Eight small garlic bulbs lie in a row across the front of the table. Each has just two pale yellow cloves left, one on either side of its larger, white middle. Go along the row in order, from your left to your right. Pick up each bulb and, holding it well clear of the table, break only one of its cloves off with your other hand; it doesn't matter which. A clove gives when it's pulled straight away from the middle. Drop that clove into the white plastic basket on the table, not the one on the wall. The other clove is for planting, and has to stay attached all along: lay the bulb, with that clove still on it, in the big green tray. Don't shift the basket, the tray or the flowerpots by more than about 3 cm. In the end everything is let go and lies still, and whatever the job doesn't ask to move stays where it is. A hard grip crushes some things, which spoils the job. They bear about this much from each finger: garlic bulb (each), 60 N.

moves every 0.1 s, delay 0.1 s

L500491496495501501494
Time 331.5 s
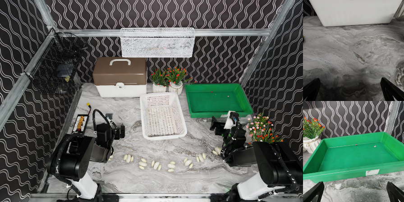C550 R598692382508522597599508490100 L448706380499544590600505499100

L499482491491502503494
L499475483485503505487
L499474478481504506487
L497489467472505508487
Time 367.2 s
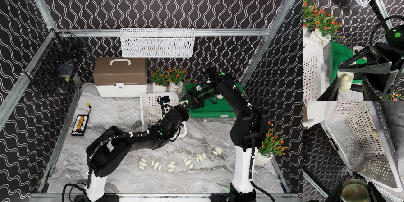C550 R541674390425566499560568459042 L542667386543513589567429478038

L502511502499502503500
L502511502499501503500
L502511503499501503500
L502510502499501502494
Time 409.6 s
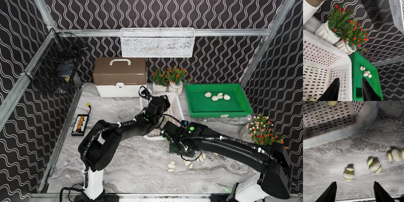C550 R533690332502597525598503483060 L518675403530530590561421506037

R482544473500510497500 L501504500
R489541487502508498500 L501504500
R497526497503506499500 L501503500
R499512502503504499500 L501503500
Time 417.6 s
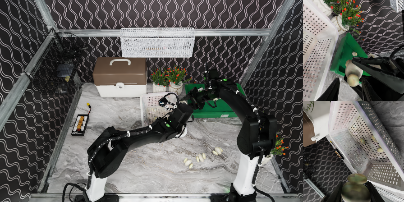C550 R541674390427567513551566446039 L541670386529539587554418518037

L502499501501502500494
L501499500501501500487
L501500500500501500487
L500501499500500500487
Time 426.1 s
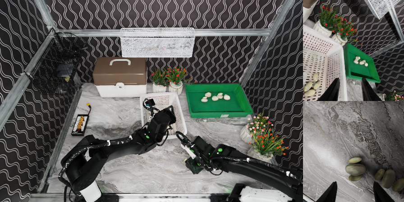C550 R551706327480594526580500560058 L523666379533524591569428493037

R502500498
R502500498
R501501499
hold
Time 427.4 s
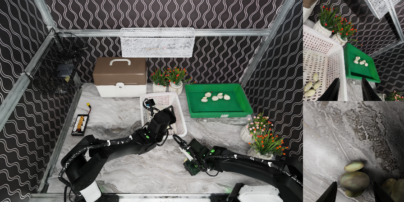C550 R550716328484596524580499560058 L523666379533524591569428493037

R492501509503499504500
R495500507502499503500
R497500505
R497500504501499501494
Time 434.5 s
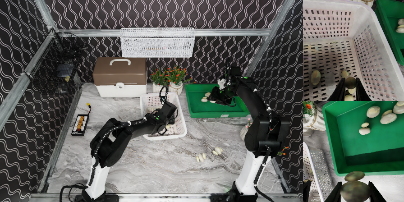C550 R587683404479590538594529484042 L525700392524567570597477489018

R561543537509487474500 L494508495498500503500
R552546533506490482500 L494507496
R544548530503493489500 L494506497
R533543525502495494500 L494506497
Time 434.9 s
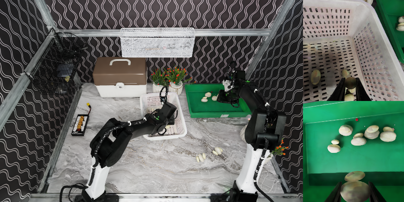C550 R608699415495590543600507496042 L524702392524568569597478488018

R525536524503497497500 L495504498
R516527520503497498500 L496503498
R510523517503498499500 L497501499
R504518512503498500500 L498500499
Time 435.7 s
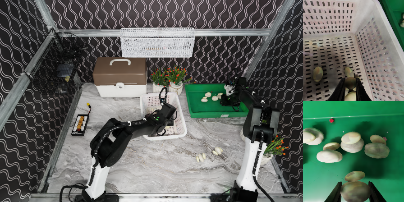C550 R617712423498589546600503498042 L523703391523569568597479488018

R496511497 L500498501
R496511496498499502500 L500498501
R496511496498499502500 L500498501
R496511496497499502500 L500498501
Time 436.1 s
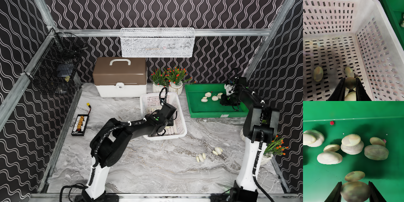C550 R617712423498589546600503499042 L523703391523569568597480489018

R497509496 L500498501
R498505497 L501498500
R499500498 L501498500
R499499499
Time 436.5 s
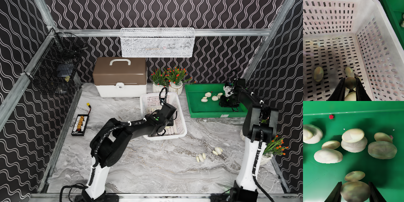C550 R616715423496589545600504499042 L523703391522569568597480489018

R500499499 L501498500
R500499499 L501498500
hold
R500498499 L501498500
R500498500
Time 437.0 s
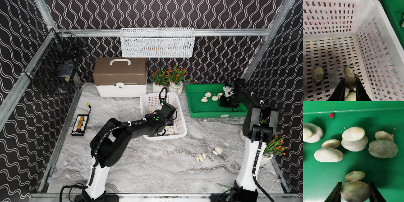C550 R616715422496590544600505499042 L523703391522569568597480489018

R500498501
R500498501
R500497501
R501497501
R500498501
R500497501
R501497501
R500497501
R500498501
R501498501501500499515 L500498500500500499521
R500497501501500499515 L500498500500500499521
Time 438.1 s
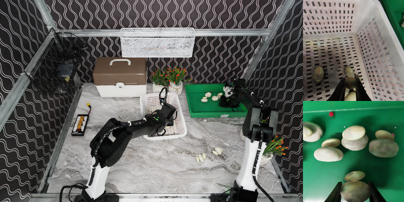C550 R616715422496590544600505499046 L523703391522569568597480489025

R500485498501500499514 L501487500504501493513
R500473495501500500505 L502475500509501486500
R499450487 L503462498516502476500
R496427482 L507452499521503467500
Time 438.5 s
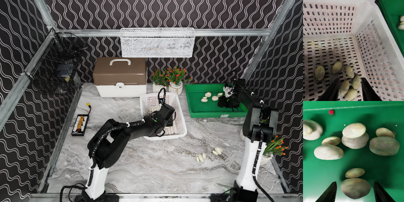C550 R616714421496591542600505499060 L522701390526566571596476488037

R491411475503501499500 L511447499525504461500
R486408468503500499500 L515442498527505458500
R478422454500502500500 L516442496525505462500
R471438445497502501500 L515442493523505467500
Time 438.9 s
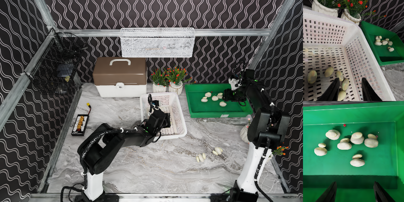C550 R614689415497588547600504499060 L522692388542541581585452480037

R463457435492509506500 L513450495517505476500
R460471429488515511500 L509463496511504484500
R459484425484523514500 L508476496507504490500
R458492423481528516500 L506487495504504494500
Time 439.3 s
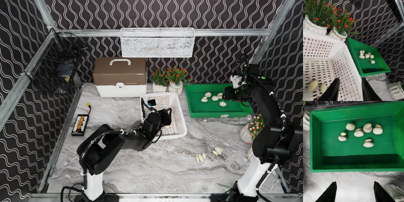C550 R602671397494589545599510494060 L524681388548519586574439472037

R457502421479533516500 L506493495502504496500
R458508420477537515500 L505496495502504497500
R460516421477541512500 L505498495501503498500
R462521423477543509500 L503499496
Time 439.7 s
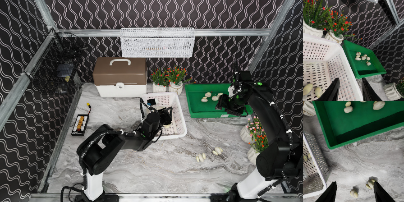C550 R585670372489595528590522462060 L525678388550515585571437469037

R464530426478545505500 L502499498
R467535430480546501500
R472544437483545497500
R476550443486545494500
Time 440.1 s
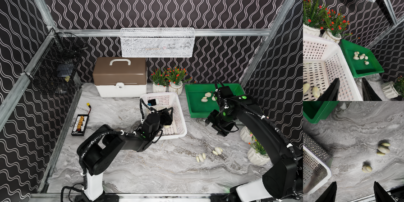C550 R572678352491599513573515434060 L526678387552514584570437468037

R484556457490541493500
R489558470494537492500
R496551486499530493500
R500545496501524494500
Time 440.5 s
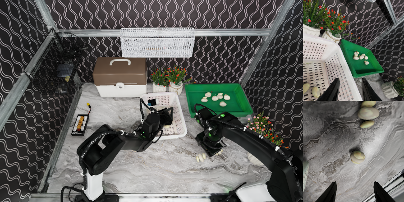C550 R564696335499600500549500413060 L526678387552514584570437468037

R502529502502516495500
R503516503502510496500
R504507502502506496500
R506505499500504496500
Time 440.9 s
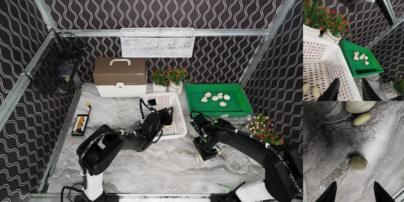C550 R563704336500600501535501406060 L526678387552514585570437467037

R508506496499502495500
R508506495498502495500
R508505495498501495500
R506504495498501496500
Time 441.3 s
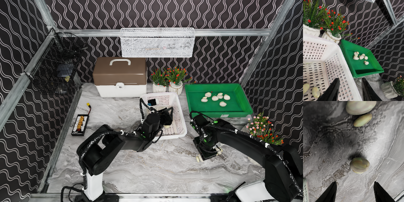C550 R563704336501600502533502406060 L526678387552514585570437467037

R504502496
R503501496
R502500497
R501500497
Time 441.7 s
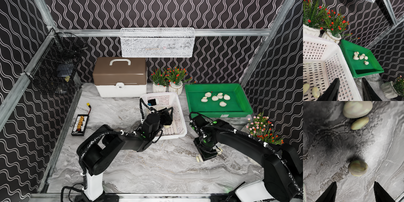C550 R564705336504600501532500405060 L526678387552514585570437467037

R501500498
hold
hold
hold
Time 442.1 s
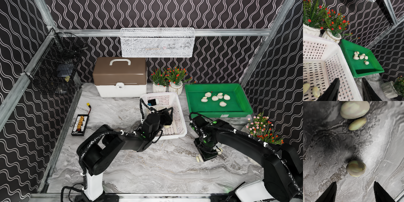C550 R565705335504600500533499405060 L525678387552514584570437468037

hold
R501511499
R503523499
R502530500
R499530506503500502500
R496521511505499503500
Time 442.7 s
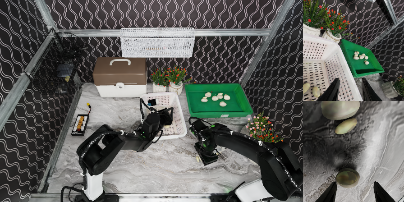C550 R566712332507600497533495406060 L525678387552514584570437468037

R497517509504500503500
R499511505
R498504507503499502500
R496500509503499502500
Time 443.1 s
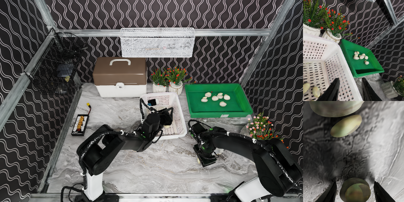C550 R566717333506600498532497405060 L525678387552514584570437468037

R497500508503499502500
R497500507502499502494
R497499507502499502494
R498499506502500502487
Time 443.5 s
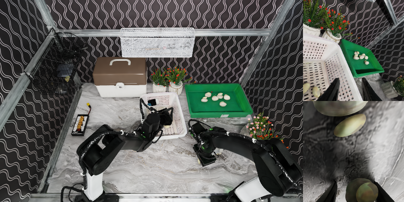C550 R566717333505600499533498406055 L525678387552514584570437468037

R498499504501500501487
R497487505501499502487
R496475506500499502490
R492456516499495509492
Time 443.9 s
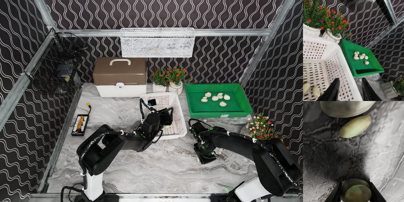C550 R566716335504600501533499406042 L525678387552514584570437468037

R488442522496490515494
R484438529496484523494
R480440530495477528504
R476452528496473531500
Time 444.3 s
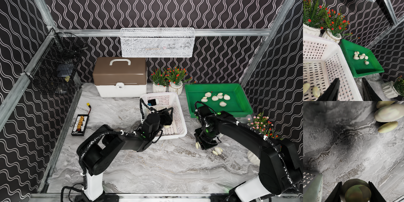C550 R562699348489599504539508408042 L525678387552514584570437468037

R473461528497470533500
R469464529503469535500
R466462533508470537500
R464461539515471538500 L504495494
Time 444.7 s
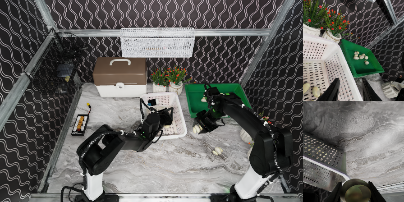C550 R556687364457590498557526422042 L525678387552514584570437468037

R463460545519472539500 L508489487
R462463548521476536500 L515481479500500499500
R463466549521479534500 L519476474
R466471542518484527500 L519481483
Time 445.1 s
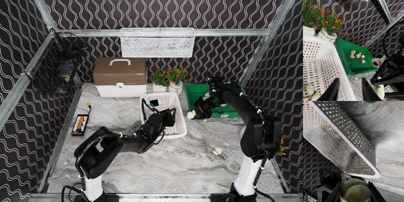C550 R548679381431573499560556443042 L531672380554513583569437465037

R471475538516487523500 L517486494499496499500
R480480522511492516500 L509492504499496499500
R486483510507495512500 L502498506499496500500
R491486501504496508500 L499504506498496501500
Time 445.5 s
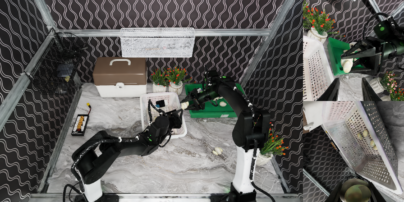C550 R542677390422563500556570455042 L536668377555512583568436464037

R492487500503497507500 L500504505498497501500
R493488500502498506500 L500502505
R494489501502498506500 L501501505
R494490501501498505500 L501501504
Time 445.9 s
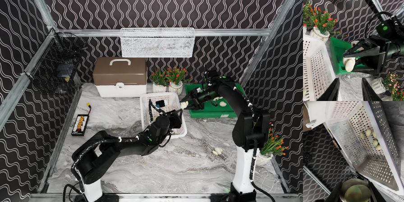C550 R541675390420560500554572456042 L535668378553513584569436466037

R496493501501499503500 L501503503
R498498500 L501506502
R499502498 L501506501
R500503498 L501506501
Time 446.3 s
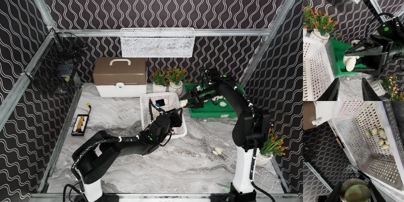C550 R540673390418557500552574458042 L535668378552513584569436467037

R500504498 L500503500
R501504499
R501504499
R501503499
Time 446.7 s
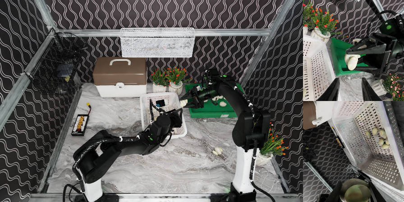C550 R540673390418557500552574458042 L535669379552514584569436467037

R501503499
R500503499
R500503500
R500502500
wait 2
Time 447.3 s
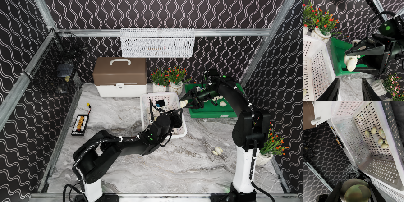C550 R540673390418558500552574457042 L535669379552514584569436467037

hold
L505500508
L511500517
L514501523
L513503524
L509505517
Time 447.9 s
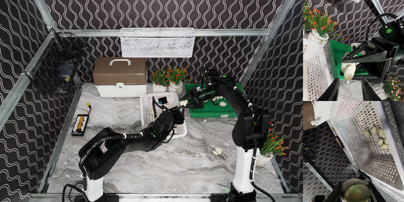C550 R540673390418558500552574457042 L539668385551512585569435468037

L507505512
L505504506
L503503504
L501503502
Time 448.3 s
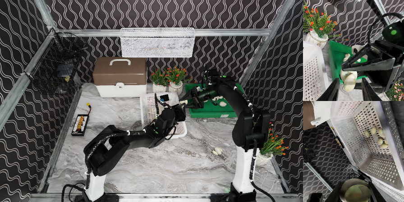C550 R541674390418558500552574457042 L540669387551513585569436468038

L501503502
L501503502
L501503502
L500502502500501501494
L500501501500500500494
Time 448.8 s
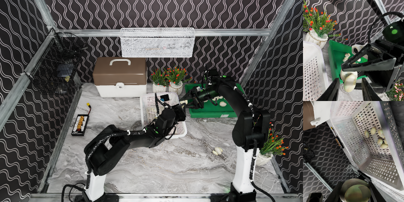C550 R541674390418558500552574457042 L541669387552513584569436468036

L500500501501500500487
L501500500501500500487
L501499500501500500487
L500498500501500500489
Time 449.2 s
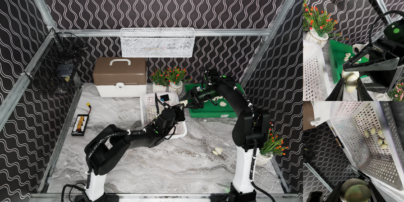C550 R541674390419558500552573457042 L541670388552514584569436468020

L500498500501500500491
L500498500501500500494
L500498500501500500494
L500498500501500500504
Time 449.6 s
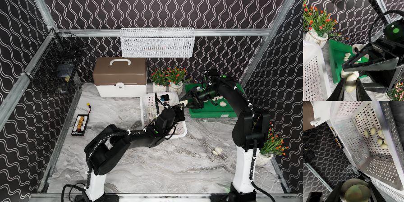C550 R541674390419558500552573457042 L541670388552514584569436467019

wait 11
L497497494
L493496489
L482500483497500504500
L470503478494499509500
